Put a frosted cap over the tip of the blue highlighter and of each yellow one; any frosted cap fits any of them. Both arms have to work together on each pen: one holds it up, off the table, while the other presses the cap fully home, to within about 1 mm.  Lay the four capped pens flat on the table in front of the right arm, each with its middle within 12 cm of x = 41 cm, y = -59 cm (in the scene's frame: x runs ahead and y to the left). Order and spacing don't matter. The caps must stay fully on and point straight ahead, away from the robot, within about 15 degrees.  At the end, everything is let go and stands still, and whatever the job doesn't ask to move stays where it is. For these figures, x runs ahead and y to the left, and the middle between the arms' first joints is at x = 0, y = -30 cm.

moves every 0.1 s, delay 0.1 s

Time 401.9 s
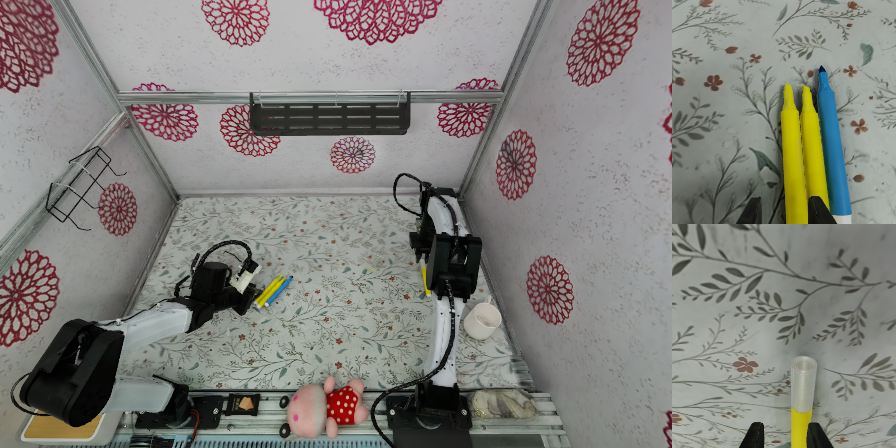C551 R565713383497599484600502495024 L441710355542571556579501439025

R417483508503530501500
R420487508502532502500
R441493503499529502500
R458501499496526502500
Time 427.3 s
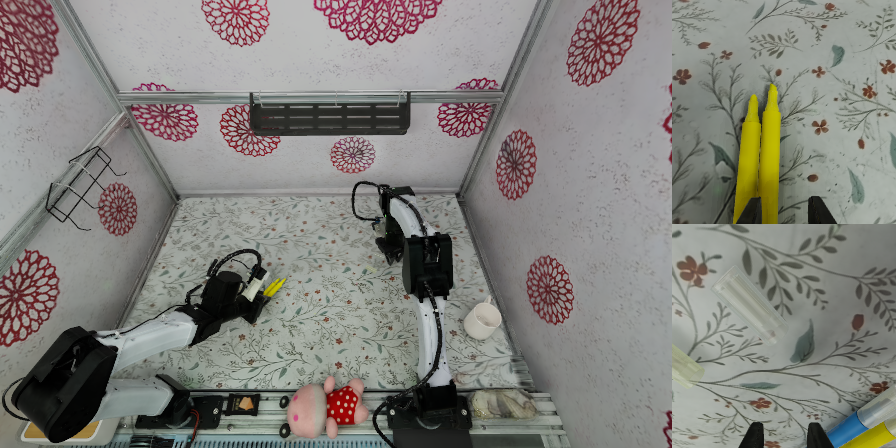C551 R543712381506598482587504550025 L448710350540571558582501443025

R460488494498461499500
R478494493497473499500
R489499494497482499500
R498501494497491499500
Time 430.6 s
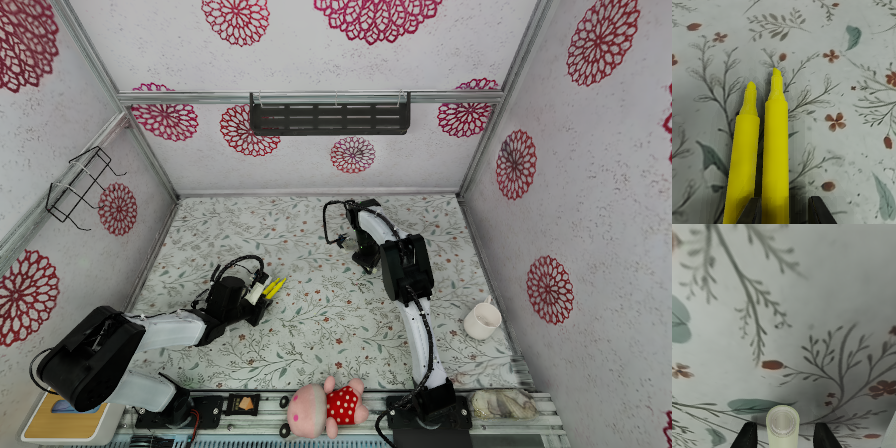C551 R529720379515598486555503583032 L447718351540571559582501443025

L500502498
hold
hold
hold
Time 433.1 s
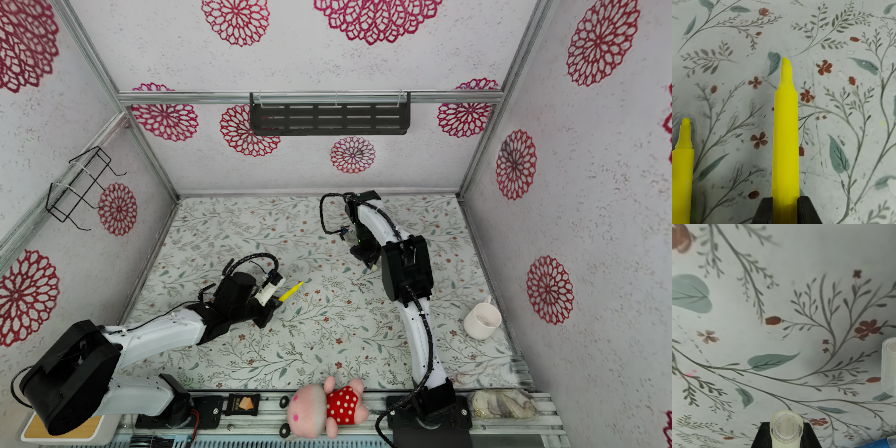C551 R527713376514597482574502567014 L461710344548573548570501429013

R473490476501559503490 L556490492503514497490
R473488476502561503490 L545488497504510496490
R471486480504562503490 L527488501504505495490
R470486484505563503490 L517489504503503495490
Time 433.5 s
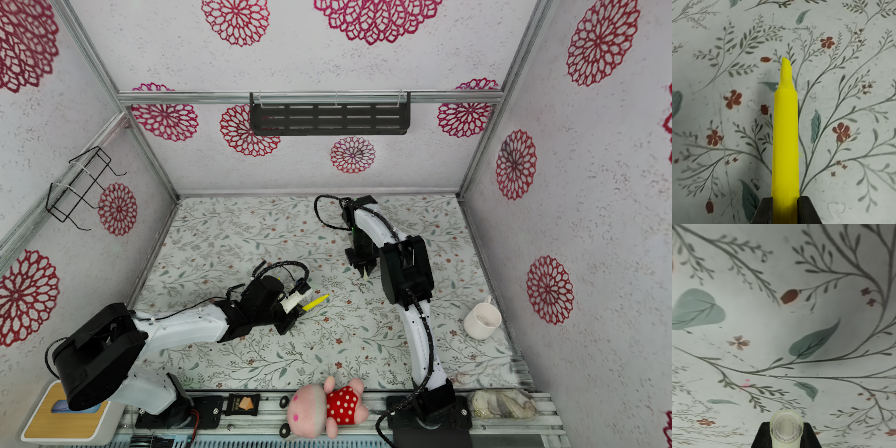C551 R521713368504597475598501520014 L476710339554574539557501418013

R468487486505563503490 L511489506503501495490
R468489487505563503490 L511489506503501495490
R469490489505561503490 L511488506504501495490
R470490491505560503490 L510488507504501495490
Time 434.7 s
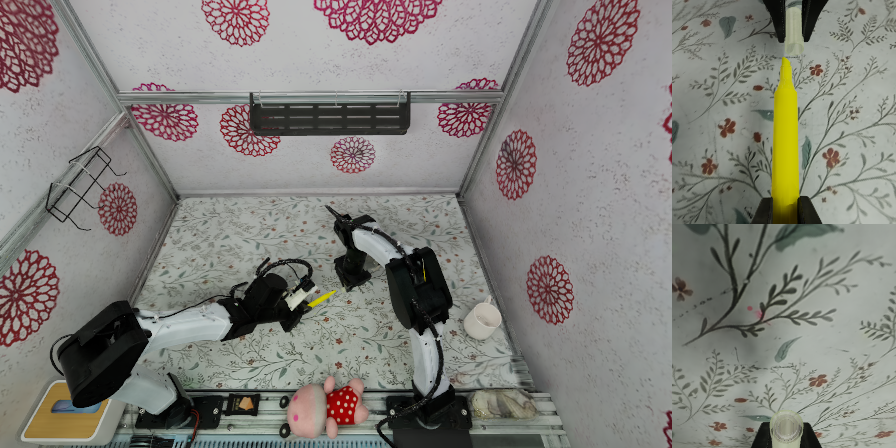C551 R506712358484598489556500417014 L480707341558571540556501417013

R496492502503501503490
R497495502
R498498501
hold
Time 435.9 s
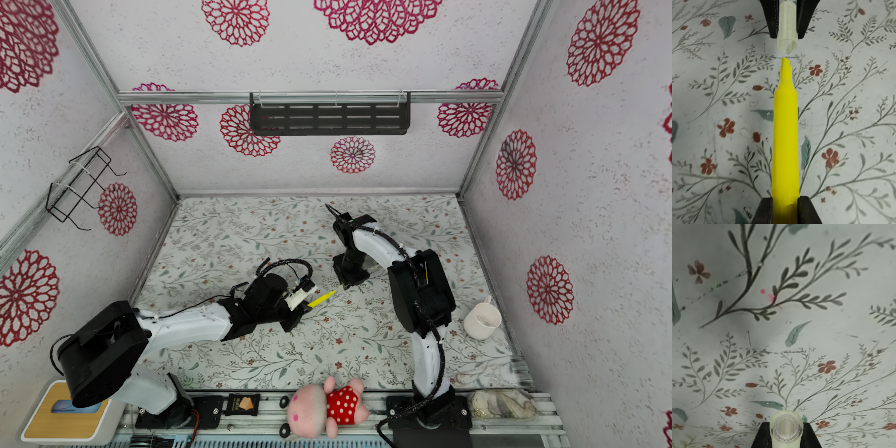C551 R504710358481598492555504417014 L480707341558571540556501417013

R492500495
R491500494
R491500493
R490500493
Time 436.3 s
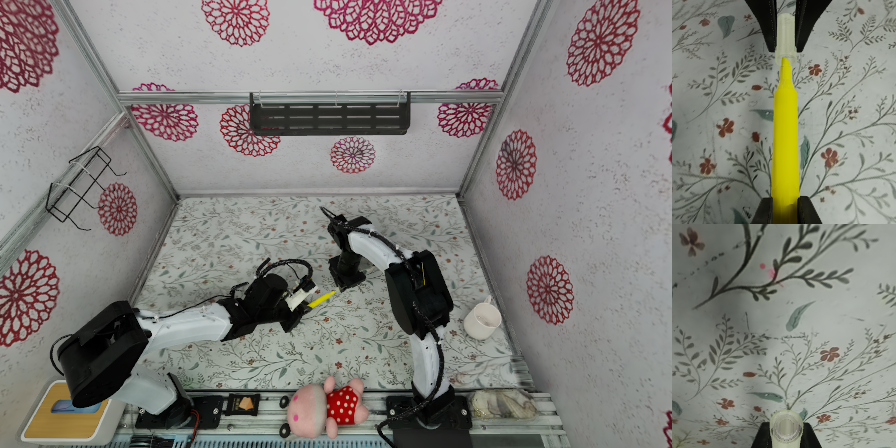C551 R501710356481598491556503417014 L480708340558571540556501417013

R490500492499501498490
R491499493
R492498494
R492498494499501500490 L501497502501500499490
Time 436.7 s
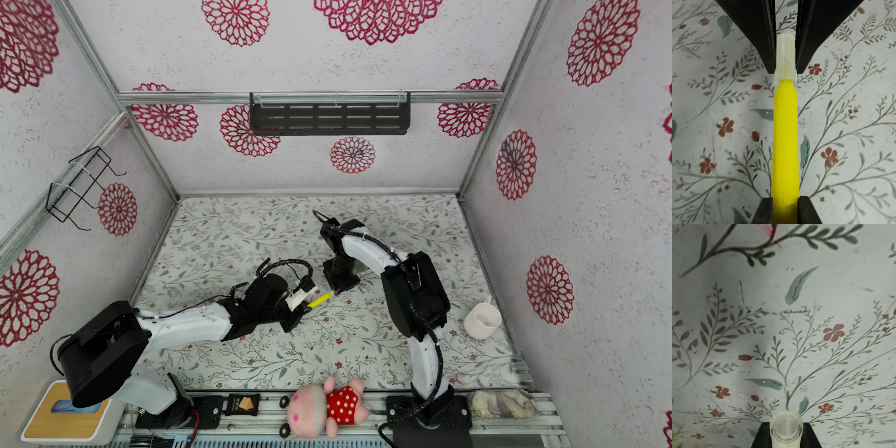C551 R497710354482598491556502417014 L480708340558571540556501417013

R492498494498500501490 L503494503502501498490
R487496490497499503490 L508487506505501495490
R482495486495499505490 L513480509507501493490
R475494482493498508490 L518470513510501489490
R469492477491497511490 L523461517513501486490
R465491473490496513490 L526454519514502484490
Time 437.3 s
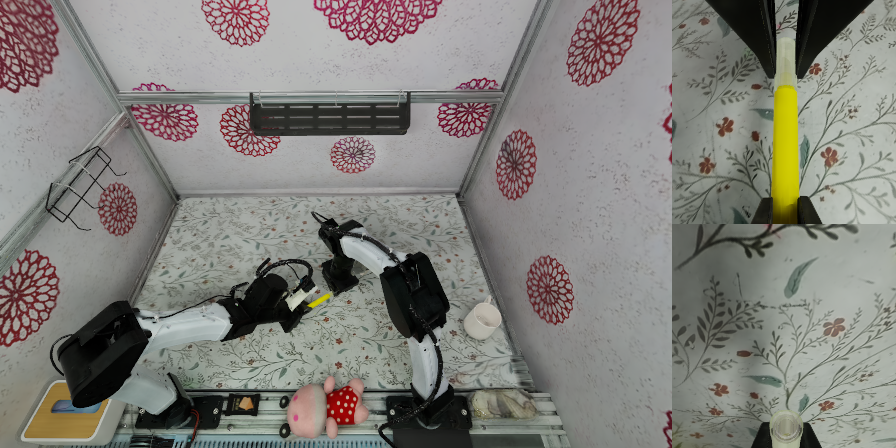C551 R497710353482598490556502417014 L480708340558571540556501417013

R462489471489496515490 L529447522516502482490
R462489471489496515490 L529448522516502482490
R463489471489496515490 L529448522516502482490
R463490471489496514490 L529448522516502482490
R463489472489496515490 L529448522516502482490
R463489472489496515490 L529448522516502482490
R463489471489496515490 L529448522516502482490
R463490472489496515490 L529448522516502482490
R463490472489496515490 L529448522516502482490
R463489472489496515490 L529448522516502482490
R463489472489496514490 L529448522516502482490
R467491475490496513490 L526453519515502484490
R470492478491497511490 L523459517513501486490
R481494486494498507490 L514474511508501491490
R492497494497499503490 L506489505503500496490
R495498497499499502490 L503494503502500498514
R498499499500500500490 L501499501501500500513
R498499499 L501497501501500499511
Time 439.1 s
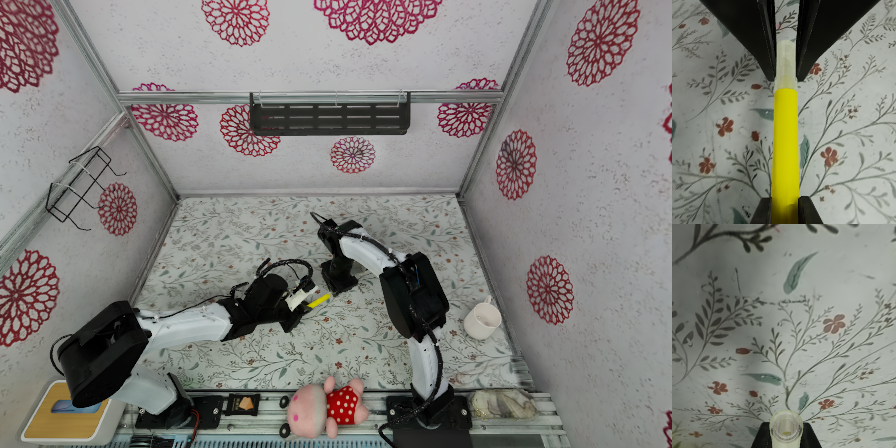C551 R496710353482598490556502417014 L480708340558571540556501417020

L501496501
R501499502 L501489500
R501499502 L501482500
R505499504500498500490 L497478502501499499500
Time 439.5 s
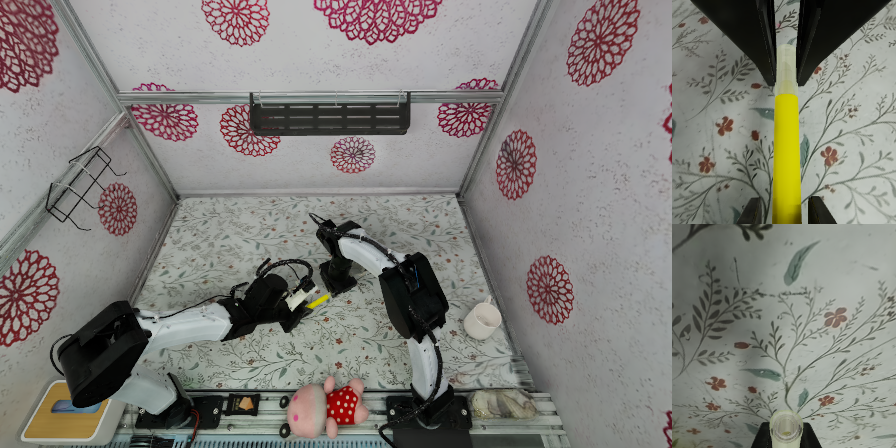C551 R496710352481598490556502417014 L480708340558572539556501417025

R509499506500496500490 L493475504501498498500
R525499513500488500490 L475481508501494499500
R539500519500481500490 L459489512501489499500
R560500530500472499490 L437496517500484500500
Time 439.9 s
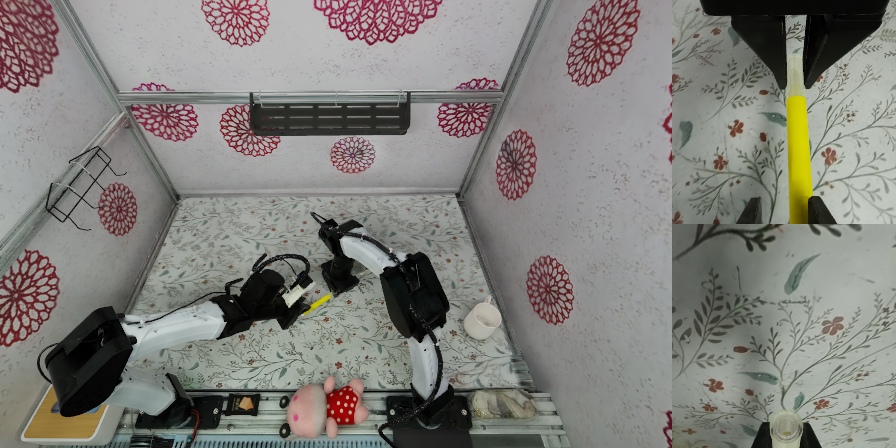C551 R499709354481598489560503420014 L477702342557571542558501419025

R571503534500463499490 L423503517499481501500
R579507535499456498490 L421507516498481502500
R583510532498451497490 L428507513499483501500
R583509530497449496490 L447511507499489501500
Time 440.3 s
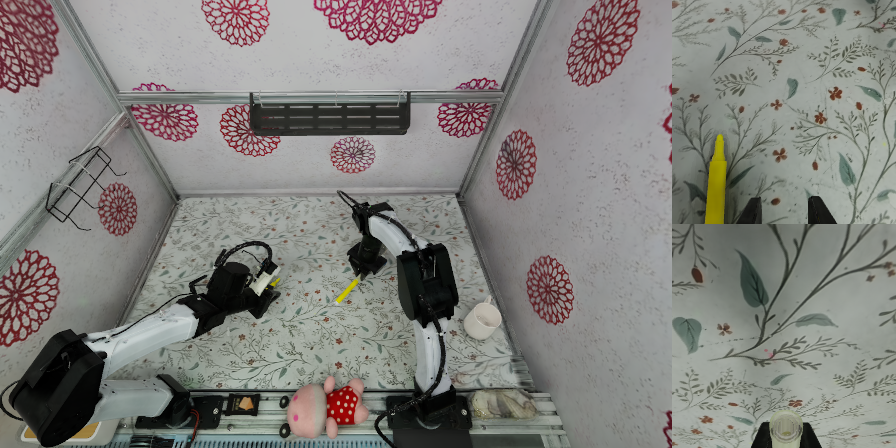C551 R520708366483598488579506439014 L453701350545570555577501436025

R582508528497448496490 L462514502499493501500
R572510524496453497490 L482517498
R563513520495458497490 L493517497
R543521513494468498490 L499515498502503499500
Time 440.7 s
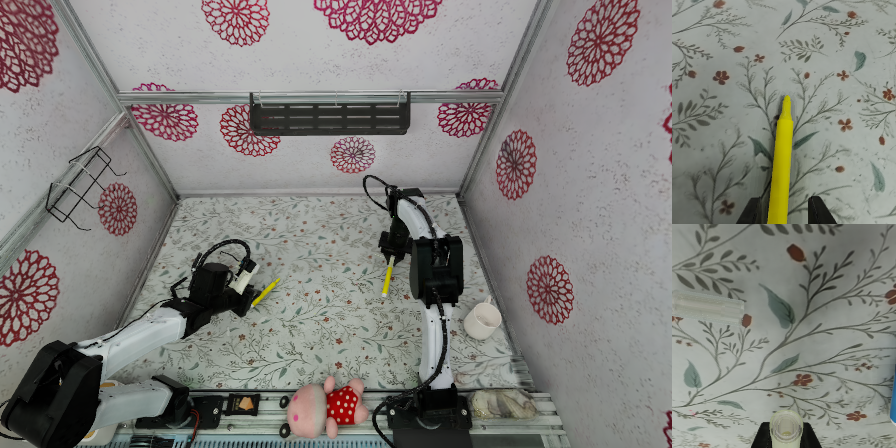C551 R544709379492599486597505476014 L441706352538573558583501445025

R528526510494476498490 L500513499502503499500
R514529506494484499490 L500506501503502498500
R507529507495490499490 L501502501503502498500
R506525505496494499490 L501500501503502499500
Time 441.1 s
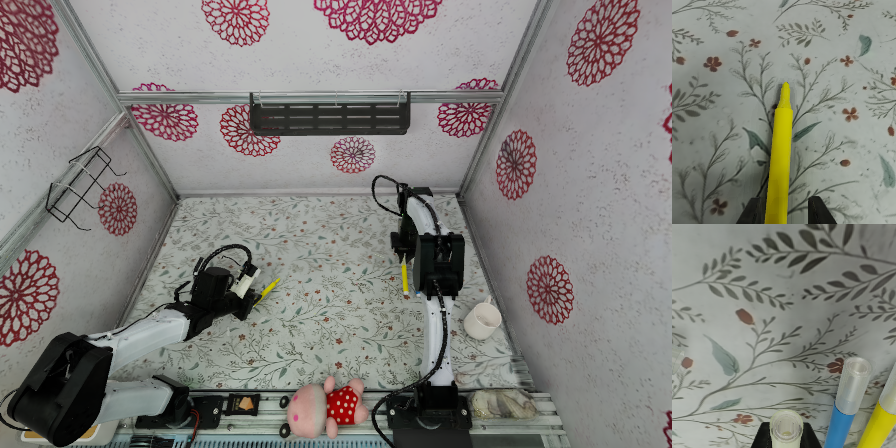C551 R553715383496598481600503497014 L441709351538572557583500444025

R505520506498496499490
R505515504498497499490 L499502498
R504512504 L499502498
R504511503 L499502498
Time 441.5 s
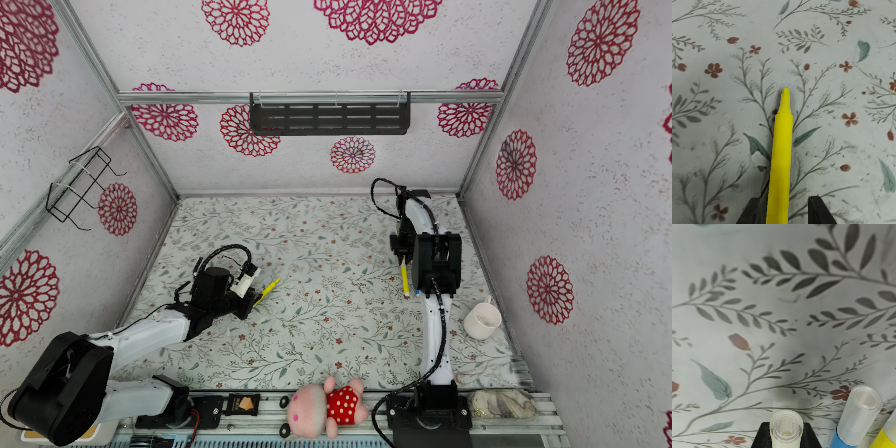C551 R553718383497598480600503499014 L441709352539572558583501444025

R504511502
R504511501498498500514
R504511501498498500510
R503509500498499500508
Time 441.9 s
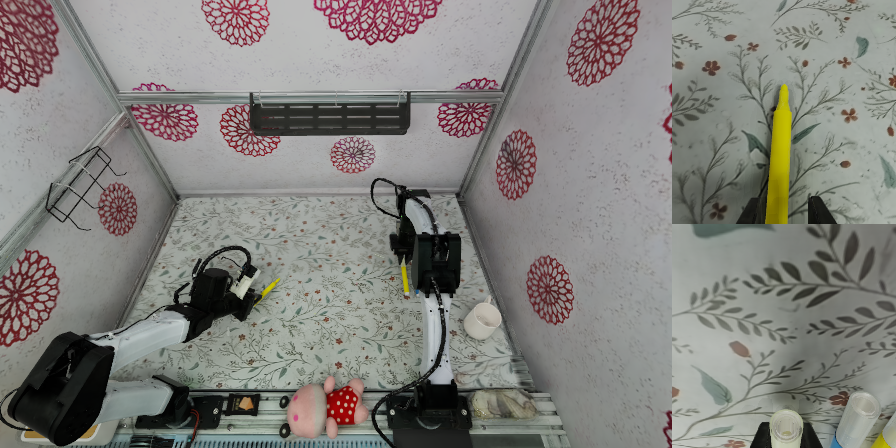C551 R554719384497598480600503500020 L441710351540571558582501443025

R502506501
R501501501
hold
hold
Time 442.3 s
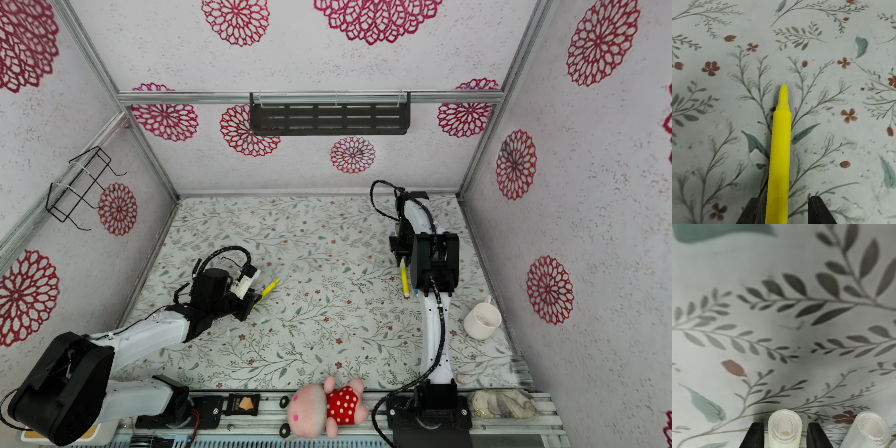C551 R554721384497598479600503501024 L441710351540571558582501442025

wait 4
R500493499501500500500
R500487498502500500500
R500472495505500500500
R500457492507500500500
R499455493508498501500
R497461496507496501500
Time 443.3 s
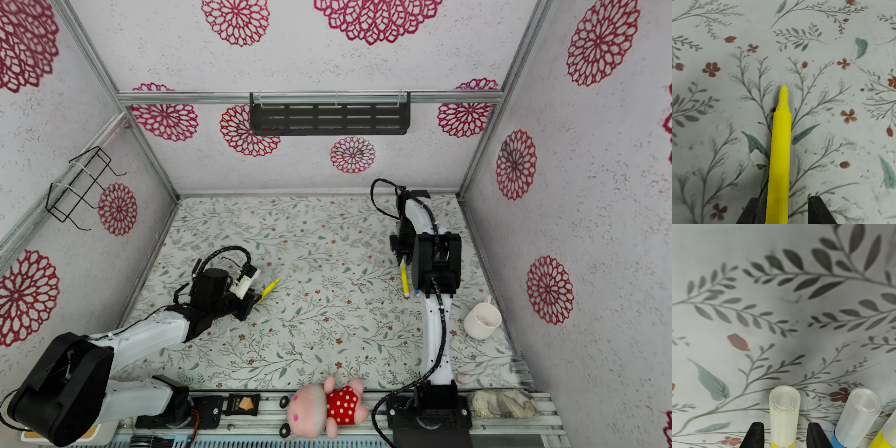C551 R554716383497598482600503501024 L441710351540571558582501442025

R492478498504486501500
R486492499500478501500
R479495505501465501500
R470495511502454501500
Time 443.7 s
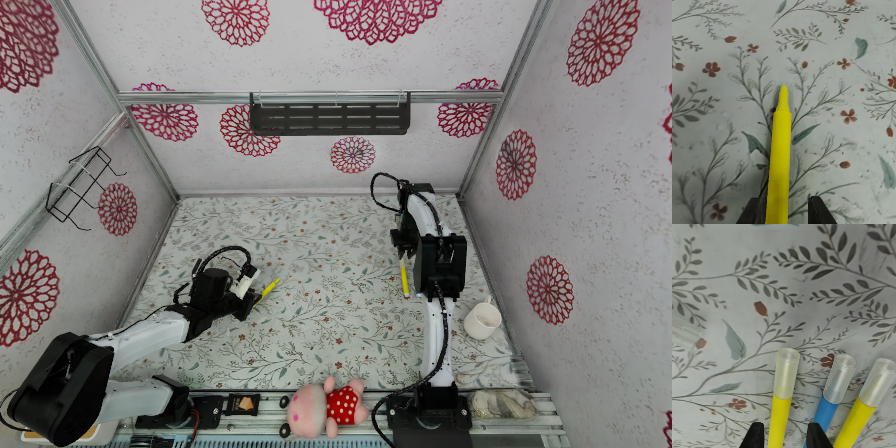C551 R553709384498599487599504514024 L441710351540571558582501442025

R465500514502447502500
R466505514501443501500
R470506512500446501500
R474505511500449500500
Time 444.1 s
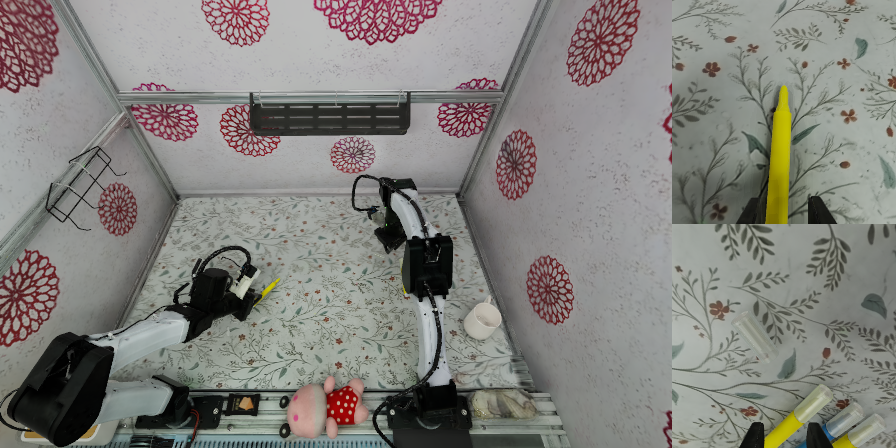C551 R543707389502600493580503560024 L441710351540571558582501442025

R480503508500459500500
R485503505499468500500
R491504501498480500500
R495504499498488500500
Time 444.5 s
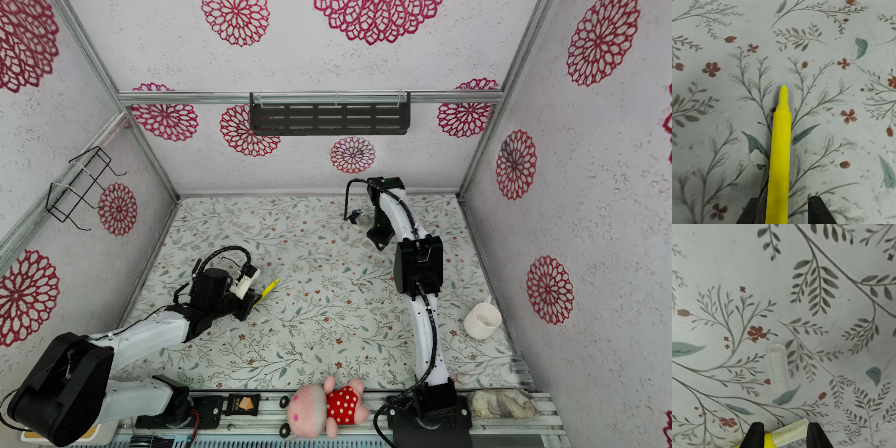C551 R537707393504600496549501587024 L441710351540571558582501442025

R497505497497493500500
R497505496497496500500
R497505496498497500500
R497505496
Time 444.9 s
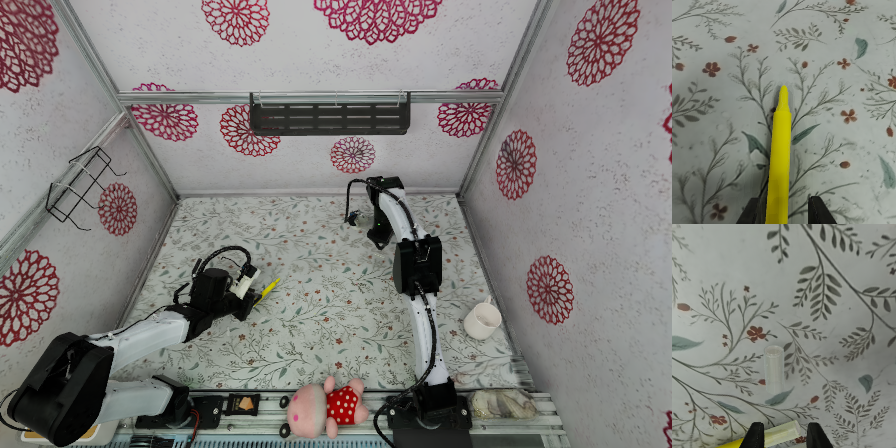C551 R537707394505600496545501589024 L441710351540571558582501442025

R497505496
R497504497
R498503498
hold
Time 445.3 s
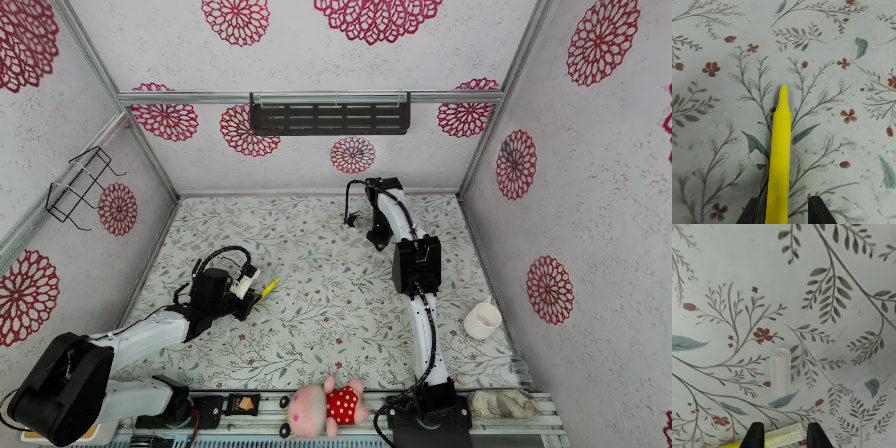C551 R537708393505600495543503590024 L441710351540571558582501442025

hold
hold
hold
hold
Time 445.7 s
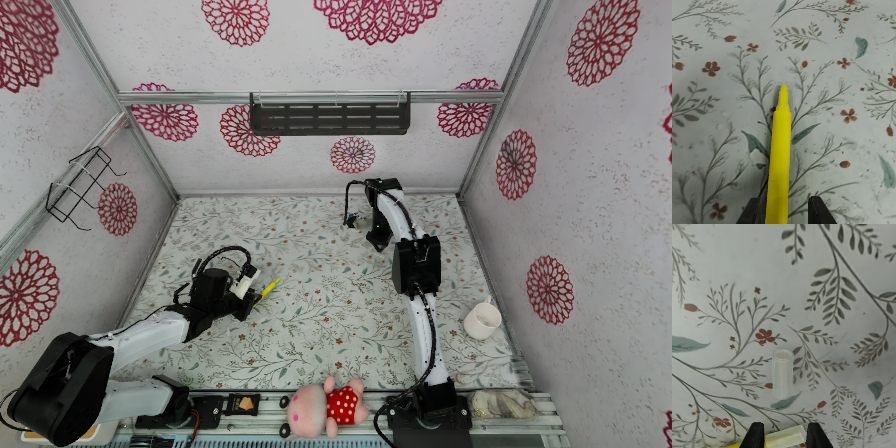C551 R537709393505600494543503590024 L441710351540571558582501442025

hold
R500502500500501501508 L500502501500500500506
R500505500500501501508 L499503501500501500506
R499513500500501501505 L498508501500503500500
R497518500 L497513502500504500500
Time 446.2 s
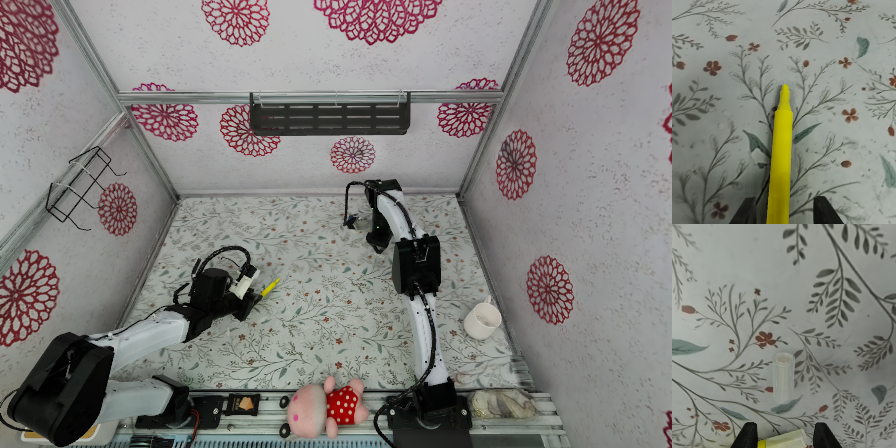C551 R537711392505600494543504590031 L440710351539571558582501443031

R497517502 L500515502500505500500
R496512504503502501500 L502513502501506499500
R495506507504501502500 L505509503502505499500
R496505506504501502500 L505509503503504499500
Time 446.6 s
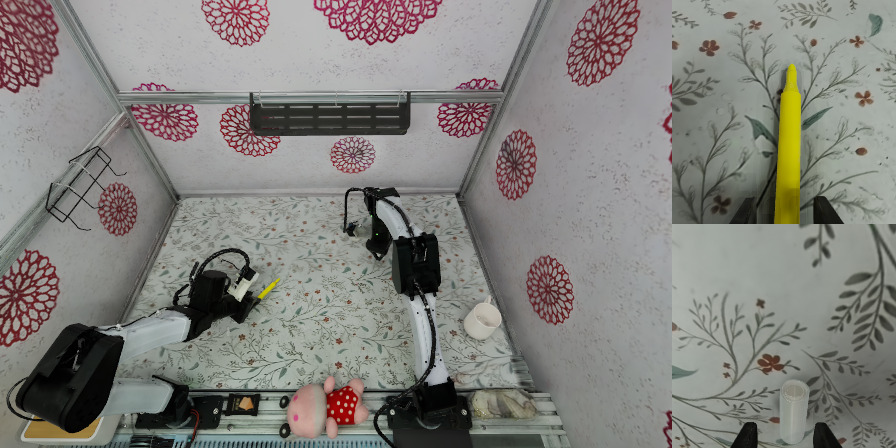C551 R537718391506599492543505590031 L438715351540573556581500441031

R496505505503501501500 L505509503503504499500
R497505504503501501500 L505510502502503499500
R497501504503501501500 L505507503502503499500
R497500503 L505504504502502498500
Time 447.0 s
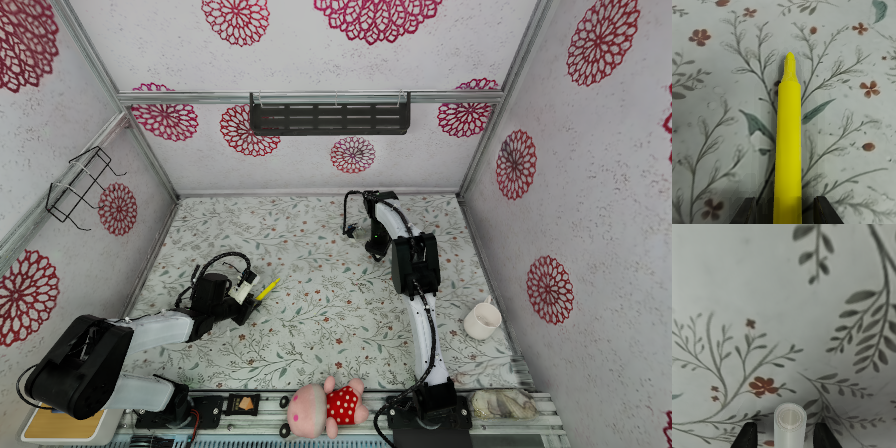C551 R537721392505600493543504590031 L438718351541573555580501440031

R498497503 L504502503502502498500
R498497503 L504501502502502499500
R498497503 L503501502
R497497503 L503501501
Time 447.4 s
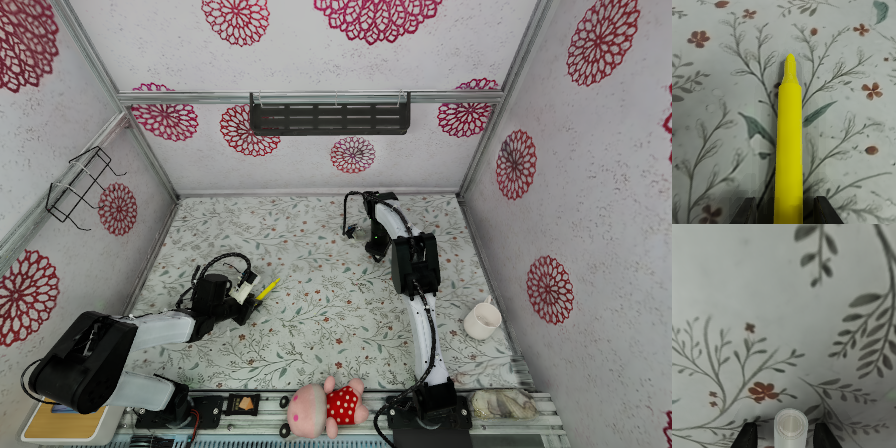C551 R537722392505600493543504590031 L439719351541572556580501440031

R498497503 L503502501
R498497502 L503501501
R498497501 L502501500
R498497501
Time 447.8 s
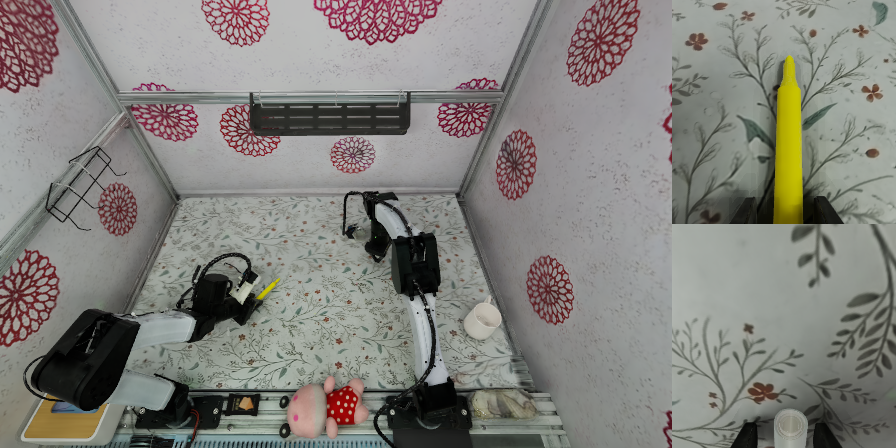C551 R537722392505600493544504590031 L439719352542571556580501439031

R498497501
R499497501
R500497499
R501497499
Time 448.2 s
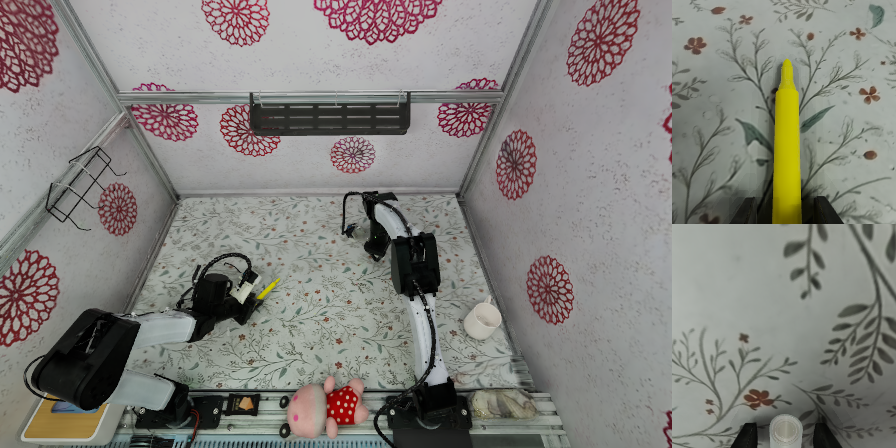C551 R536722392505600495544503590031 L439719352542571556579501439031

R501497499
R501497499
R501497499
R501497499
R501497499
R501497499
R501498499
R501498500
R501498500
hold
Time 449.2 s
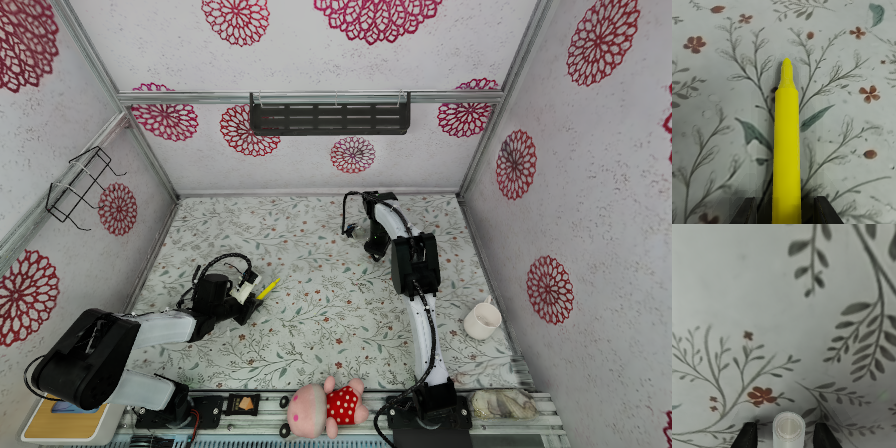C551 R536721392505600494544503590031 L439719352542571556579501439031

hold
hold
hold
hold
R501501500500501500468 L500500500500500500468
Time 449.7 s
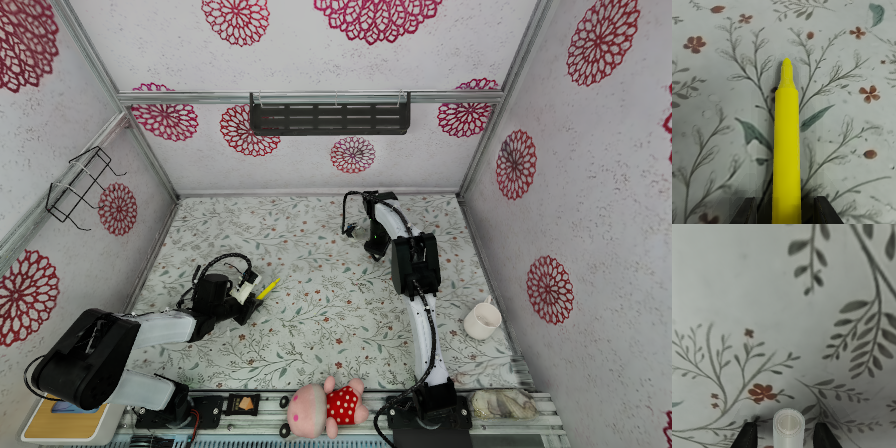C551 R536721392505600494544503590031 L439719352542571556579501439031

R500501500500500500468 L500500500500500500468
R500501500500500500487 L500500500500500500487
R500501500500500500487 L500500500500500500487
R500501500500500500487 L500500500500500500487
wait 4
R500496501 L500495500
R500491501 L500491500
R500479500500501500490 L501478500
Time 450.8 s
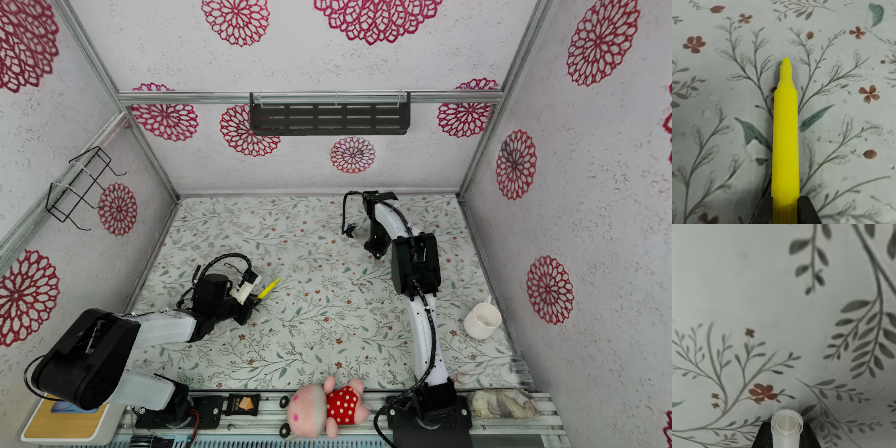C551 R536721392505600494544503590014 L439719352542571556579501439013

R499467501 L502465500
R496466498501508501490 L513461500501503499490
R494473492500514500490 L523466499501505499490
R489486480498527500490 L543483488499510500490
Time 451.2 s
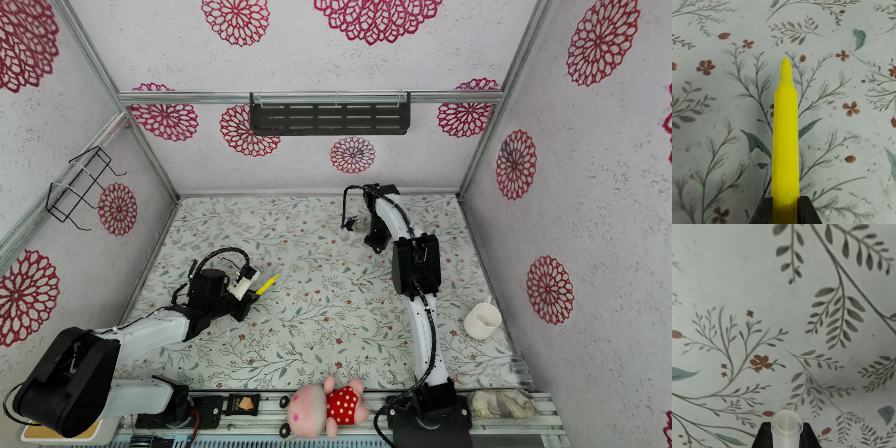C551 R536713393504600496547502588014 L441710351544570556578502437013

R482493476498537501490 L556493482498512501490
R475497470498547501490 L568494481499513500490
R471498471499554501490 L573493485501513499490
R470499473501559501490 L566490492502510498490
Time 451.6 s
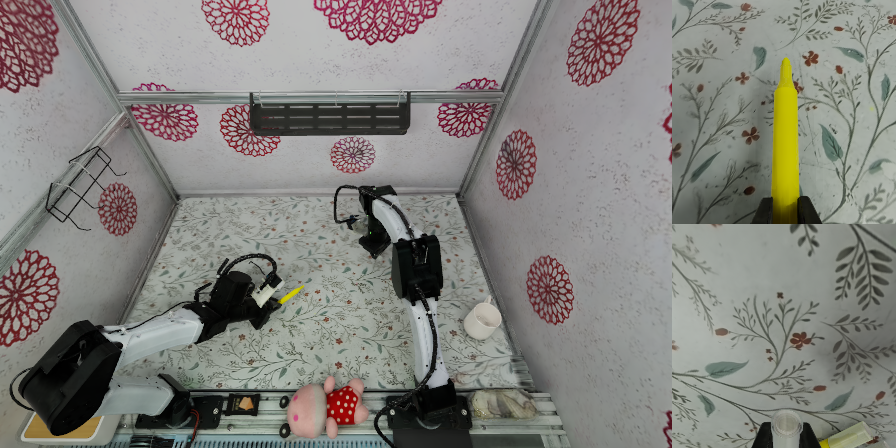C551 R531710384503600491574504567014 L460710343553573544564500423013

R471499475502561501490 L558487497504507497490
R471499476503562501490 L540485504505503497490
R470499478503563501490 L527484507505500496490
R470500479503563501490 L514486510504498497490
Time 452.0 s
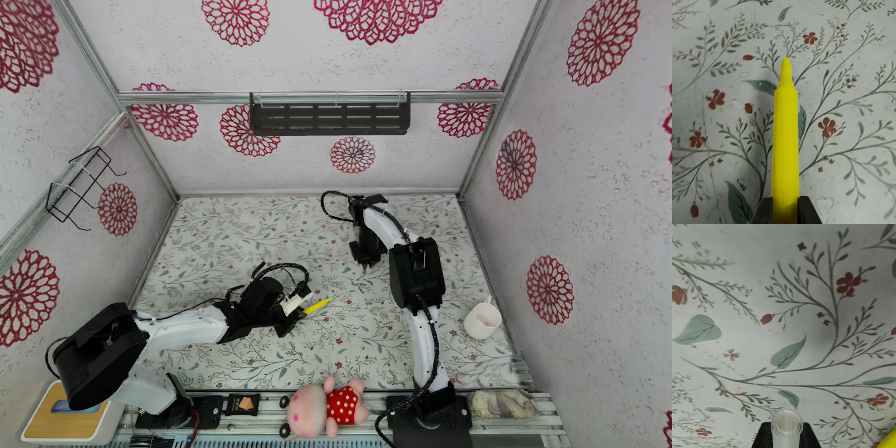C551 R521710372498600491599503511014 L478711337558574535552500415013

R470500479503564501490 L509487511504497497490
R471500479502563500490 L507487511503497497490
R471500479502563500490 L507488510503497497490
R474500483503557500490 L507487510503497497490
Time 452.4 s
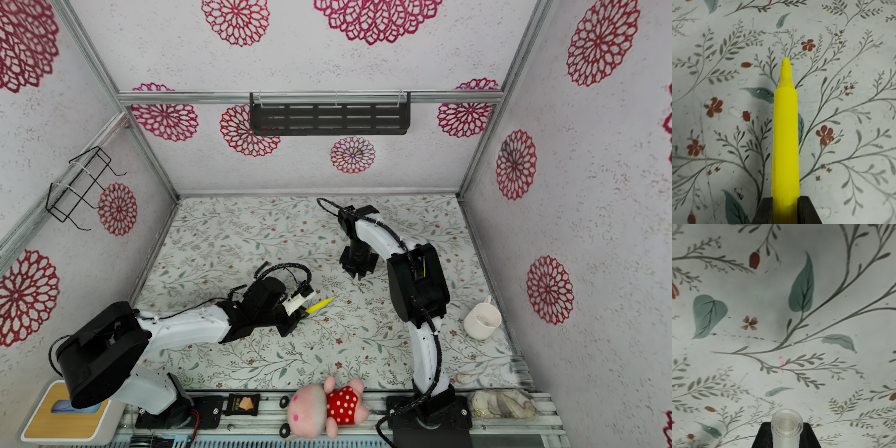C551 R513710364495600493592502460014 L478711338557574536553500415013

R477501485502552500490 L507488510503498497490
R483501493502539500490 L506489508503498497490
R489501498502529500490 L504494505
R494502502502518500490 L501498502
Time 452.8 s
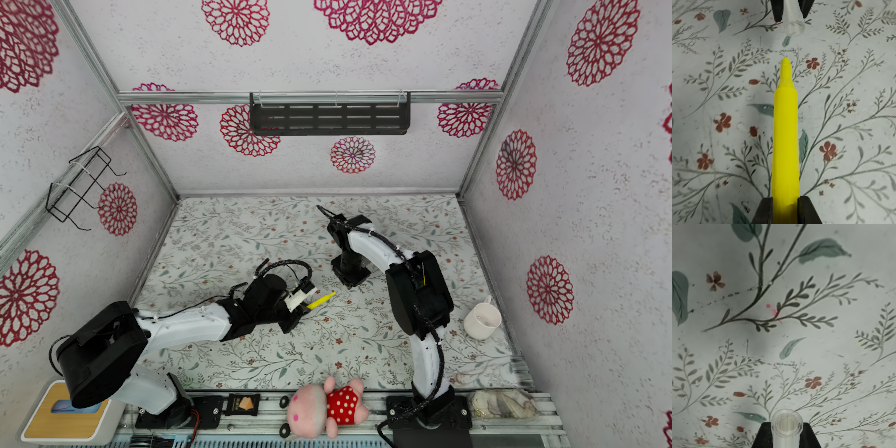C551 R506709358492600496565502424014 L480708340558571539555501416013

R497502503502510500490
R497501503502505500490
R498501503
R498501502
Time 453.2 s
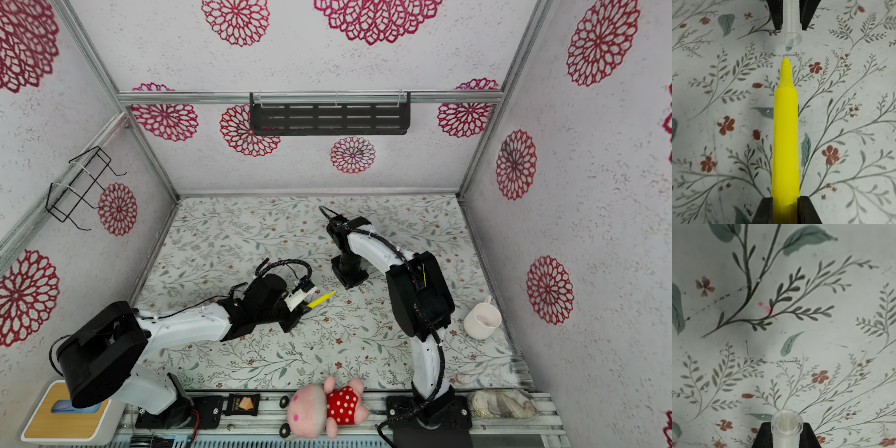C551 R506710359491600498556503417014 L480708340558571540556501417013

R498501502
R499501502
hold
R501501501
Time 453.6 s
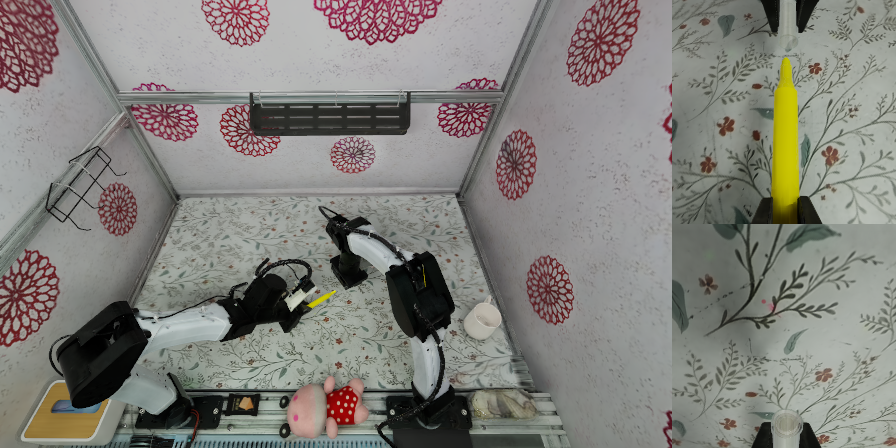C551 R505710359491600499555504417014 L480708340558571540555501417013

R501501501
R501501501
R501501501
hold
hold
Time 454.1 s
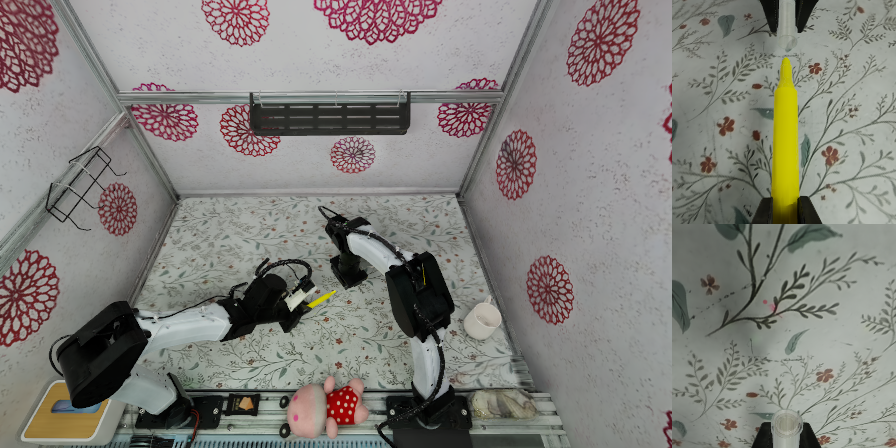C551 R505710359492600499555504417014 L480708340558571540555501417013

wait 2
R499501500
R498501499
R496501498
R495501497
R493501496
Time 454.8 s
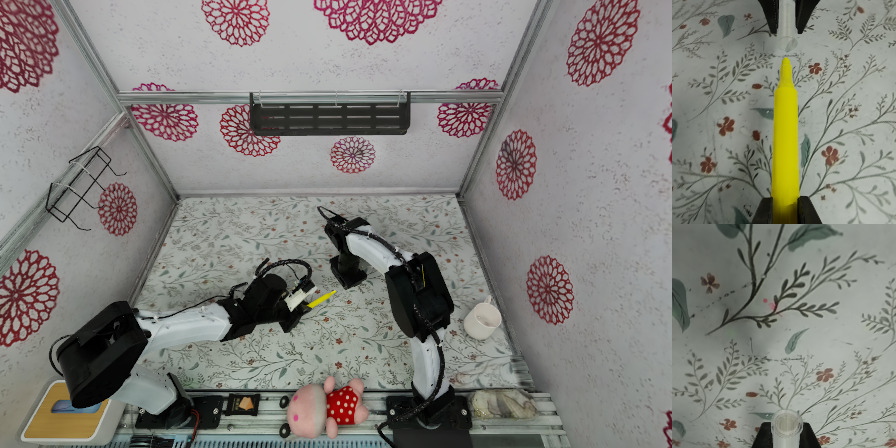C551 R505710359492600499556504417014 L480708340558571540555501417013

R492501495
R490501494
R489501492499501499490
R489501492
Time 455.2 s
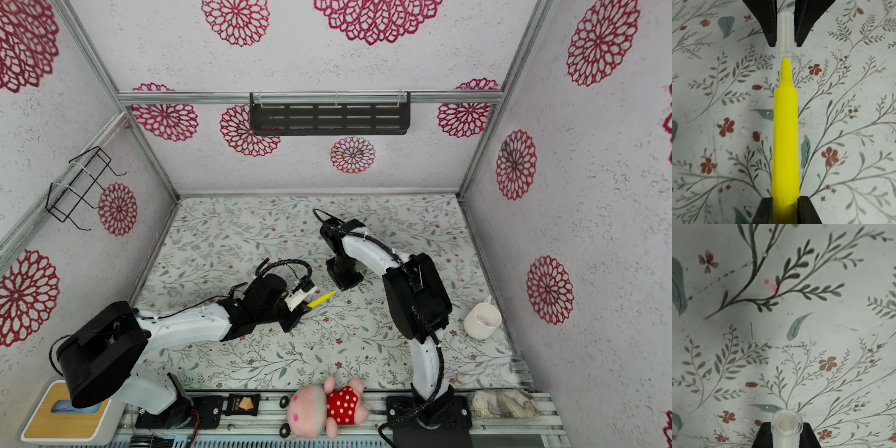C551 R501710357492600500556504417014 L480708340559571540555501417013

R489501492
R490500493
R491500494
R490500493 L501498501501500499490
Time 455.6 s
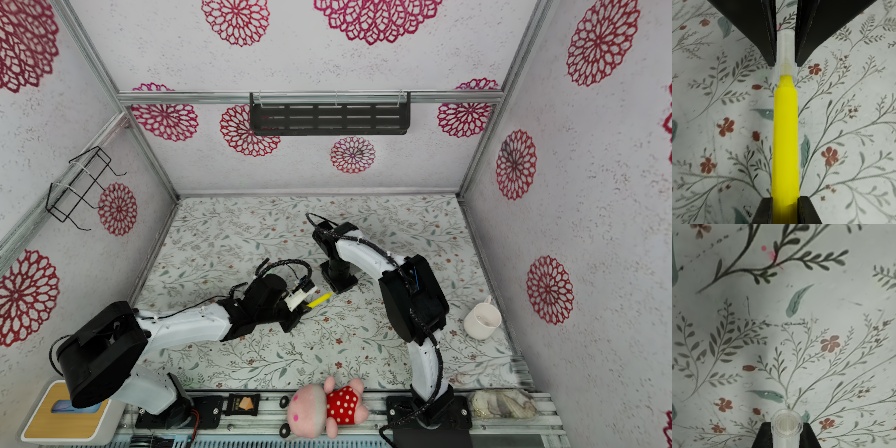C551 R498710355493600500556504417014 L480708340559571540555501417013

R489500493498500501490 L503494503502500498490
R485499491496499504490 L508487506504501496490
R480499487495498507490 L513480509506501493490
R473498482493497509490 L518471513509501490490
R466497478491496512490 L523461517512501487490
R462496474490495514490 L526455519514501484490
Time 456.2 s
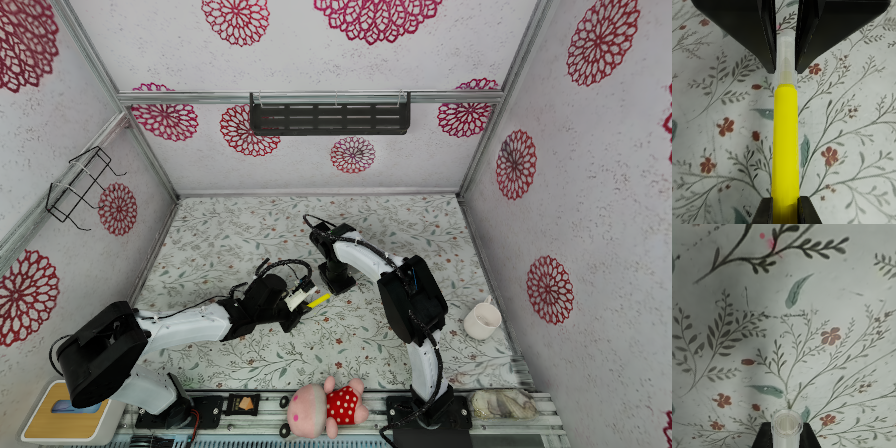C551 R497710354494600500556504417014 L480708340559571540555501417013

R458495471489494516490 L529448521516502482490
R460495472489494516490 L529448521516502482490
R460495473489494516490 L529448521516502482490
R460495473489494516490 L529448521515502482490
R460495472489494516490 L529448521516502482490
R460495472489494516490 L529448521516502482490
R460495472489494516490 L529448521516502482490
R460495472489494516490 L529448521515502482490
R460495472489494516490 L529448521515502482490
R460495472488494516490 L529448521515502482490
R460495472489494516490 L529448521516502482490
R464495475490495514490 L526454519514502484490
R468496478491496513490 L523459517512501486490
R480497486494497508490 L514474510508501491490
R491498494497499503490 L506489504503500496490
R495499497498499502490 L503494502502500498514
R499499499500500501490 L500499500500500500513
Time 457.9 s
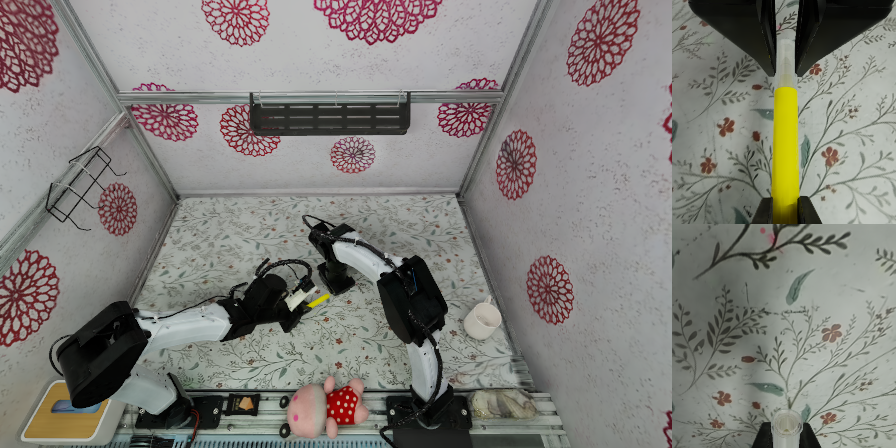C551 R497710354494600500556504417014 L480708340558571540555501417014

R498499499 L501498501500500499511
L500498500
L499490500
L499483499
R503499502499498501490 L489472492
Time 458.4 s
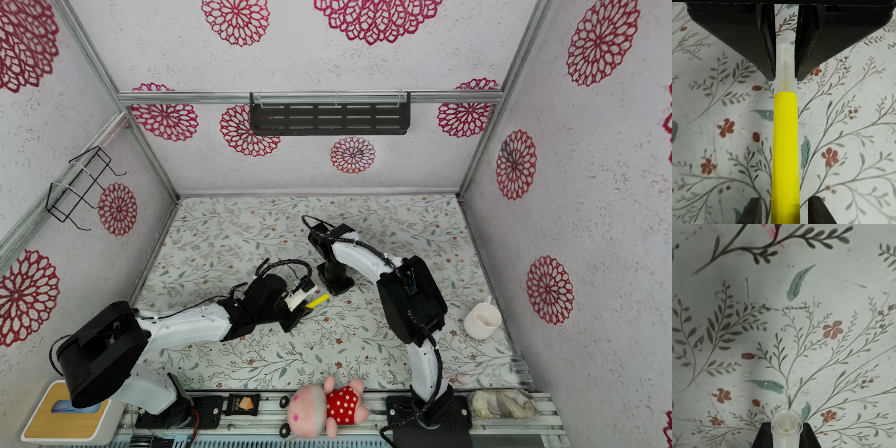C551 R496710353493600500556504417014 L480708340558571540555501417025

R507499504499495500490 L481460487
R523500513499486500490 L470463479
R536500520499478500490 L460476473
R557501532499467499490 L462497474497501503500
